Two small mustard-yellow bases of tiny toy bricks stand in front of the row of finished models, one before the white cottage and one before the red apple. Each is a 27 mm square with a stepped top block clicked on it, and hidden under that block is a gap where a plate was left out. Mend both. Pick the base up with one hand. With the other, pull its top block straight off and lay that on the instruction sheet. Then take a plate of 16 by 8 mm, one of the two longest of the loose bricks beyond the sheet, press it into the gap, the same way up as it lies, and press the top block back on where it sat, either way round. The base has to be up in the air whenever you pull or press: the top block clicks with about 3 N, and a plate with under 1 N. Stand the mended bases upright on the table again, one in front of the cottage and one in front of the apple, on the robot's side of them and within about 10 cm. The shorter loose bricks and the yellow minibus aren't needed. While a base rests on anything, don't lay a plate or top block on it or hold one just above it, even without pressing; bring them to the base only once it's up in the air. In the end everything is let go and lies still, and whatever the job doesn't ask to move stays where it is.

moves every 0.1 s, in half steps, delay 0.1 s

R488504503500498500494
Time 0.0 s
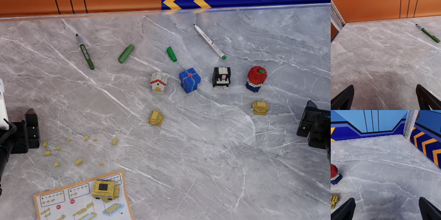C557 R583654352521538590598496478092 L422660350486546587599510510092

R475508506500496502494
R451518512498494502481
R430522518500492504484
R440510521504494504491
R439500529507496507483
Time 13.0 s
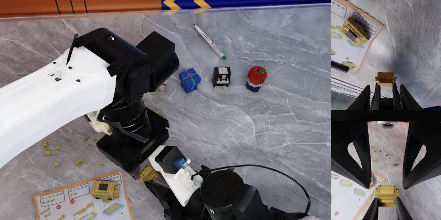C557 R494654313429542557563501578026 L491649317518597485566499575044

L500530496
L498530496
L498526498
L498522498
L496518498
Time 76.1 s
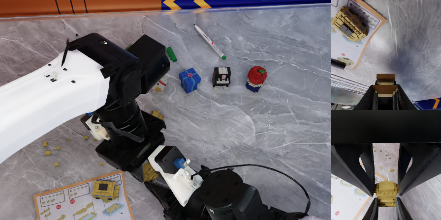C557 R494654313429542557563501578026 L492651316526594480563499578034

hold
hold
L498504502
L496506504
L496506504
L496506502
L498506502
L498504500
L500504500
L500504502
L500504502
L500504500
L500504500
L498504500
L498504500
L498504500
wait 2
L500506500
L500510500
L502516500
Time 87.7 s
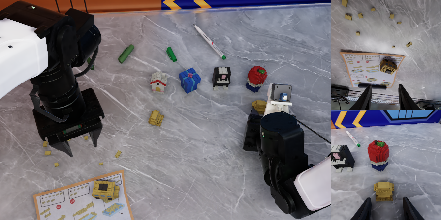C557 R553668358507541591600501492046 L464648325511598482592496538039

R498480476494498497500 L506500521521558508494
R502504476490498495500 L506500523521558508500
R502512478490498495500 L506500523522558506500
R500508482492498497500 L504500518522558506500
R499502484 L505502516522558502500
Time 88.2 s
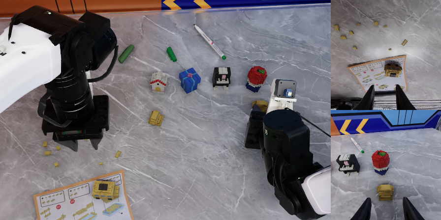C557 R552663357507540591600501492046 L466649326503599488600498505032

R497500486 L507502515524558496500
R497496488 L508494519529558490500
R499498494 L510486523531558487500
L516484525533558485500
L518486528531558485500
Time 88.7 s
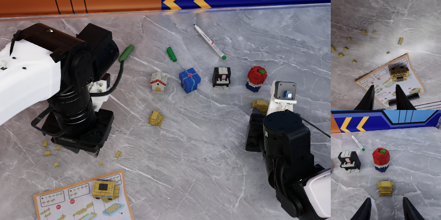C557 R552663355506542591600500493046 L466653326503600495596496472032

L518490526531558485500
L520488526532558483500
L522488526532558481500
L526484528532558479500
L523484530532556479500
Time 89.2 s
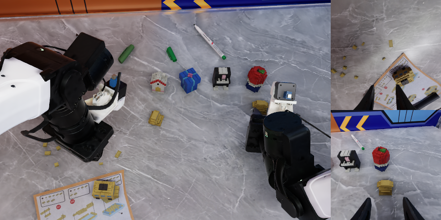C557 R552663355507542590600500493046 L467656326509599503581494441032

L521484532532556479500
L523482530532556477500
L525482530532556475500
L527482530531556471500
L527482530527554466500
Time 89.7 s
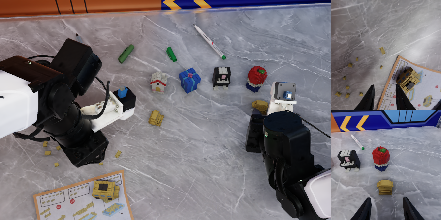C557 R552663355507542590600500493046 L469658327521597507558493419032

L529482531525552462500
L532484529524552458500
L534490523522554458500
L536496521518554457500
L536500519516554457500
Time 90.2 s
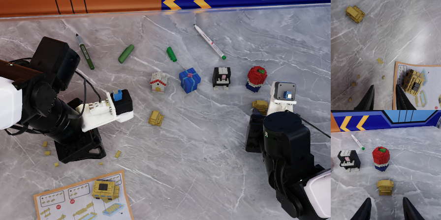C557 R552663355506542590600500493046 L470659330542591506532491406032

L535500517516554455500
L534492521518554453495
L536484525520554454495
L536480525520552452500
L532482519518550451500
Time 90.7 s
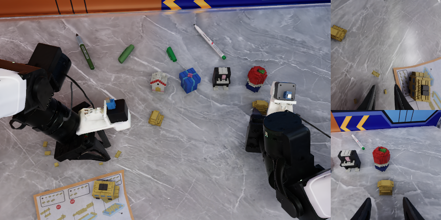C557 R552663355506543590600500493046 L473664331559580492501489401028

L529488513512548451500
L525490510506542450500
L521486508506534458500
L518484504503526462500
L518482502501522464500
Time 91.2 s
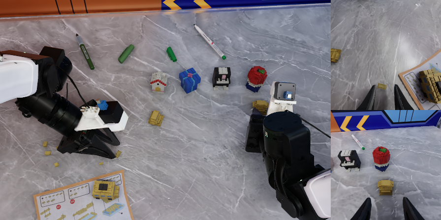C557 R552663355506543590600500493046 L476668333571566477474493404027

L518484504499520464500
L514488503497516470500
L510486501496514472500
L510482503496512474500
L510480505498508478500
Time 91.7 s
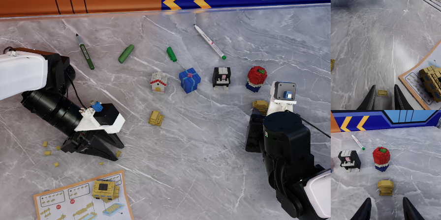C557 R552663355506542590600500493046 L477670333575557466462496408027

L508478503498502482500
L506478501499498486500
L506478505499498486500
L505480506499496488500
L505480506497496488500
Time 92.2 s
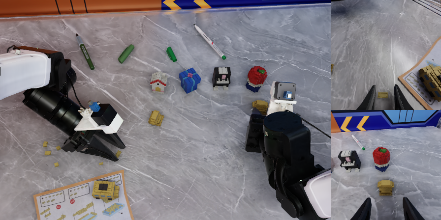C557 R552663355506542590600500493046 L478670333576553463458498409027

L505484506499496492500
L503488506499498494500
L502494502
L502498502
hold
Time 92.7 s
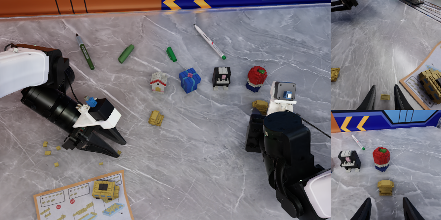C557 R552663355506542590600500493046 L479667334579549464459499409027

L500504500
hold
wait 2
L498506500
L496512502
L494518501500502502500
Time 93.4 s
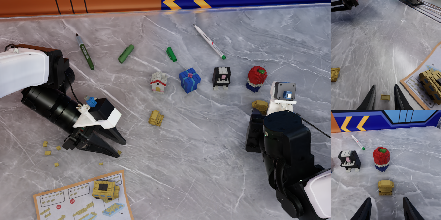C557 R552663355506542590600500493046 L479667334580549464459499409027

L492522501
L492520501502504500500
L494520501
L494520501
L496516500
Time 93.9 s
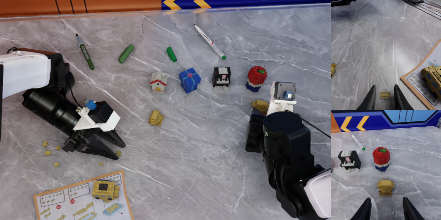C557 R552663355506542590600500493046 L478671334580548463459498409027

L496514502
L496514502
L496514502
L496512502
L496510502
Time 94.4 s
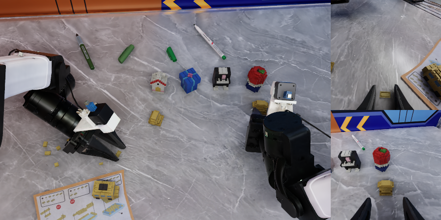C557 R552663355506542590600500493046 L478672334580548463459498409027

L496510500
L496508500
L496508498
L496508496
L496506496
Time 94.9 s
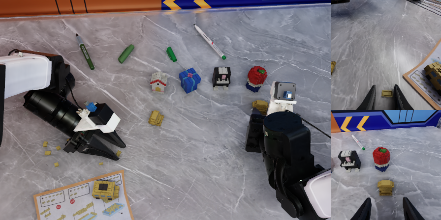C557 R552663355506542590600500493046 L478672335580548464459499409027

L496506496
L496506496
L496506496
L496506496
L496504496
L496506496
L496506496
L498504496
L498504496
L498504496
L498504496
L498504496498500502490
L498502496498500502490
L498502498500500504491
L498502498500502504495
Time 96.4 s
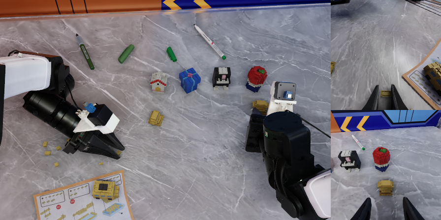C557 R552663355506542590600500493046 L478672334580547464459500409017

hold
hold
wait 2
L500500500500502502495
L498500500500500502495
L498500502
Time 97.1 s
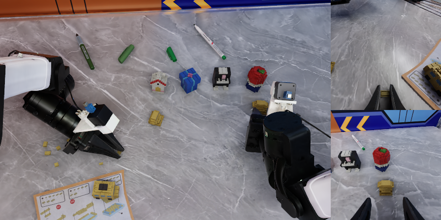C557 R552663355506542590600500493046 L478672334580547464459500409014

L498500502500500502506
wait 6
L500498502
L500494502
L500490502
L500486504
L500486504
L499486506
L501486508
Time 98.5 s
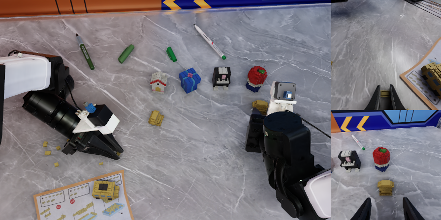C557 R552663355506542590600500493046 L477672333579548462459497409014

L501486508
L503486508
L503486508
L503486508506500497500
L503486508504500496500
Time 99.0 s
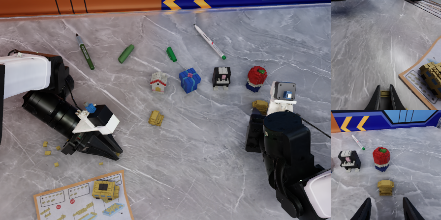C557 R552663355506542590600500493046 L477672333579549462458496409014

L503488508
L505488508505498494500
L505488508505498494500
L505488506503498494500
L505490506503498494500
L505490506503498494500
L505490506503498494500
L505490506
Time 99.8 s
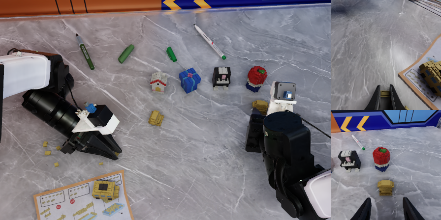C557 R552663355506542590600500493046 L477672333578550462458497410014

L506490505
L506490503
L504490502
L504490500
L504492500
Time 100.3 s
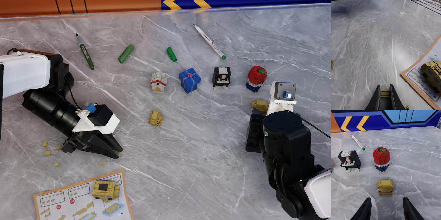C557 R552663355506542590600500493046 L477672334578550463458499409014

L502492498
L500494498
L500496498
hold
hold
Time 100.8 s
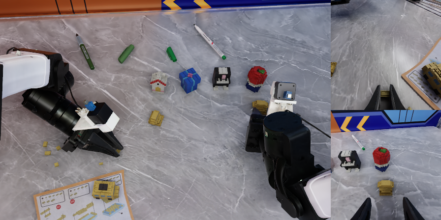C557 R552663355506542590600500493046 L477671334579549463458499409014

hold
hold
hold
hold
L500502500503500508500
L500502500507500515500
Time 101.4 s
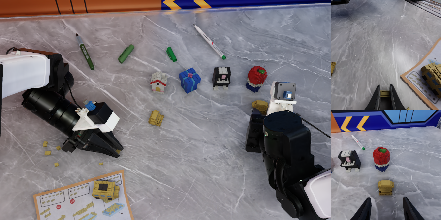C557 R552663355506542590600500493046 L477671334579549463459499409014

L498502502514500527500
L496508498516500542500
L494516497518500550500
L492524499519498556500
L488532505519496558500
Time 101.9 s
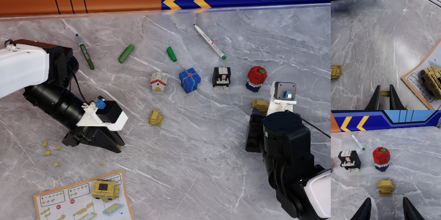C557 R552663355506542590600500493046 L479667334571563468458501409014

L483536507519496560500
L481536508521494560500
L479534508521494560500
L477532510523492560500
L477528514525492560500
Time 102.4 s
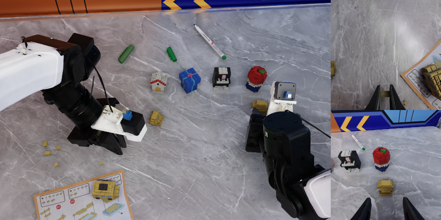C557 R552663355506542590600500493046 L479668334548585477458499409014

L477528514525492560500
L475526516525492560500
L474522518527492561500
L474516522529492561500
L475508528531492559500
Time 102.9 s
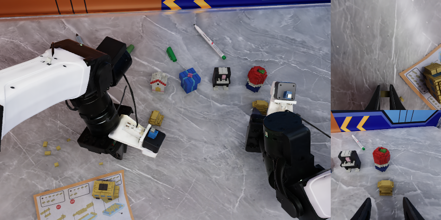C557 R552663355506542590600500493046 L479671332518597486459495409014

L477502530533492559500
L477504530531492559500
L475510528531492561500
L474518526527492559500
L470528521523492556500
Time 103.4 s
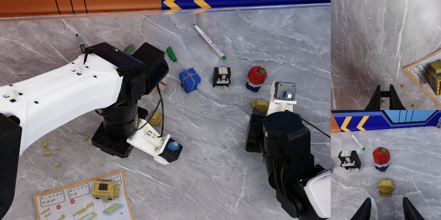C557 R552663355506542590600500493046 L479668334489599503460498408014

L470534519516492544500
L472536520513494531500
L478530520512496521500
L482528519511498515500
L486532517509498513500
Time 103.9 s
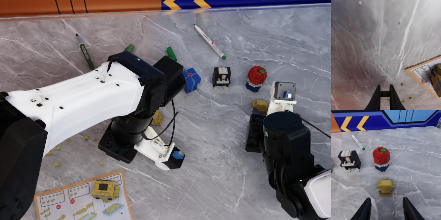C557 R552663355506542590600500493046 L477670334473596507462496407014

L489532515507498513500
L487532513507498513500
L487532513507498513500
L487532513507498513500
L487532513507500513500
L487532511505500512500
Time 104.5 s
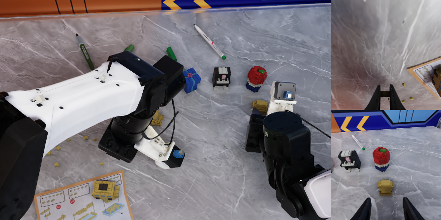C557 R552663355506542590600500493046 L477670335473596508463498407014

L487528507503500512500
L492518505503500508500
L496506504
hold
hold
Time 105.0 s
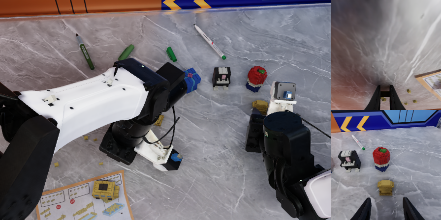C557 R552663355506542590600500493046 L476674336468594511463498407014

hold
hold
L498502498498500500514
L500502498
L500502498498500500495
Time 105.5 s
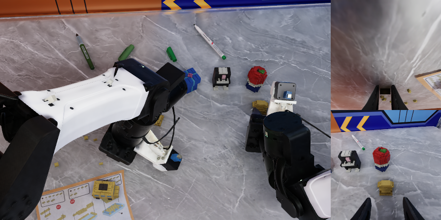C557 R552663355506542590600500493046 L475674336467594511463498407023

L500502498498500498487
L500502498498500498493
L500502496
L500500496
hold
L500500496498500500504
hold
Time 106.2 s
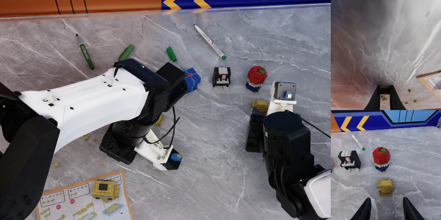C557 R552663355506542590600500493046 L476674337467594512463499407015

hold
hold
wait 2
L500500500500500500509
L500500500500500500509
hold
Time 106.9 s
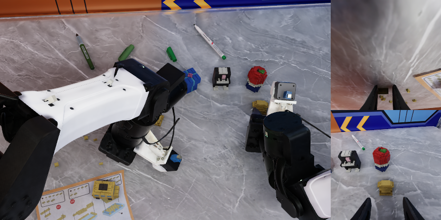C557 R552663355506542590600500493046 L475673336467594510463497407024

L502500502
L504500504
L502502504
L502500504
L502500504
L502500504
L502500504
L502500502
L502500502
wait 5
L502498504
L502496504
L503490506500500498505
L503486506500500496505
L503484506495500486500
L503484506492498475500
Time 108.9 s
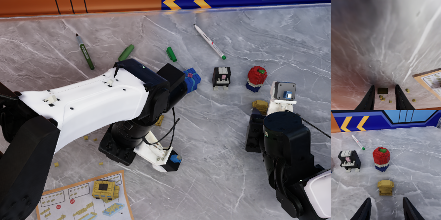C557 R552663355506542590600500493046 L475673336467594510463497407031

L505484506487498461500
L504484504484498452500
L504484500484500448500
L506484499482502448500
L508482497482502448500
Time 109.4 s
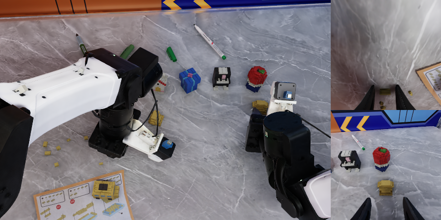C557 R552663355506542590600500493046 L475674337490599501467498406031

L508482497482502448500
L508482497485502446500
L508482497485502446500
L508482495485504446500
L508482495484504448500
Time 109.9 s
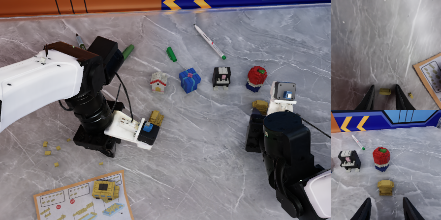C557 R552663355506542590600500493046 L475673337522597490469497405031

L508482495485504446500
L510482495485502446500
L513484493483502444500
L515486491483502446500
L517488491486504457500
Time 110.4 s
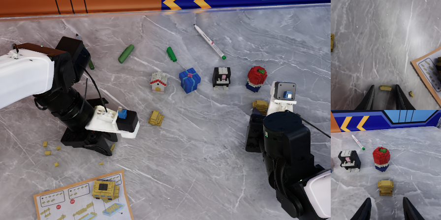C557 R552663355506542590600500493046 L473673338550585483471498404031

L515494491491504467500
L513498491494504479500
L509502491495504488500
L505500492495504492500
L503500492494502495500
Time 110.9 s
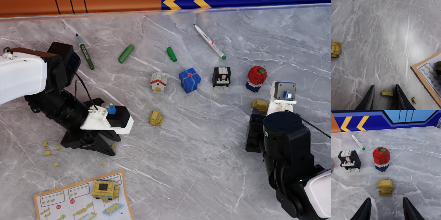C557 R552663355506542590600500493046 L475673338562576481471500404031

L501500490494502497500
L499500492494502497500
L499500492494502497500
L499502492494500497500
L499502494
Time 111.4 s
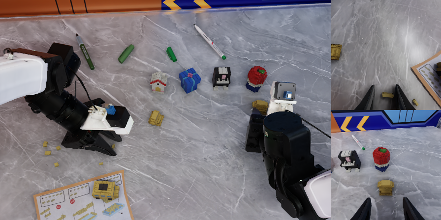C557 R552663355506542590600500493046 L476673338564575480470501405031

L498500496
L498502496
L496502496
L496502498
hold
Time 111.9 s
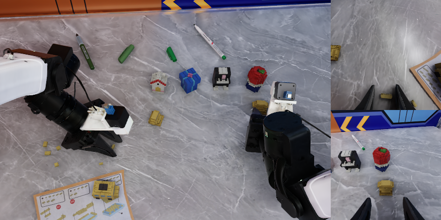C557 R552663355506542590600500493046 L476673337565574479470499405031

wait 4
L494500501500506502495
L488500501500512502495
L490502501500512502495
L490502501502510502500
L492504501502506502500
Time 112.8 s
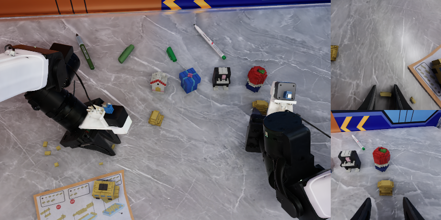C557 R552663355506542590600500493046 L475673337563573476466498406025

L494502501
L496502504
L496502504
L498502504
L498504504
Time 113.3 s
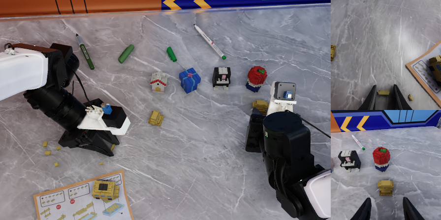C557 R552663355506542590600500493046 L475673337563573474464498407025

L498502504
L498502504
L498502504
L498502504
L498502504
L498502504
L500502504
L500502504502500500494
L499502506502500500494
L500502504502500500492
L500502502500500500494
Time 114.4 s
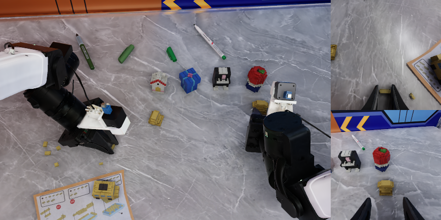C557 R552663355506542590600500493046 L474673337562574475464499407018

L500502500500500500493
L500502498498500500495
hold
hold
L500502498498500500506
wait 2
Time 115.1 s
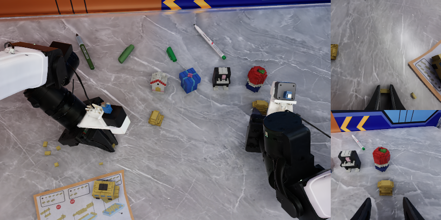C557 R552663355506542590600500493046 L474673338562574475464499407014

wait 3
L500498498503500510500
L500496498508502521500
L500490498513502535500
L496484502520502550500
L496484502523502558500
L494486503523500558500
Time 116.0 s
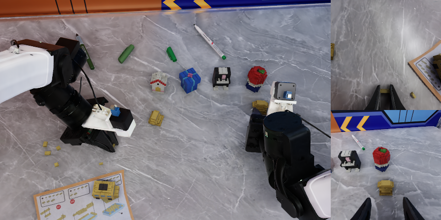C557 R552663355506542590600500493046 L474673338551583478462498407014

L492488503523498556500
L492486505523496556500
L492486505525496556500
L490486505525496556500
L489486507525494554500
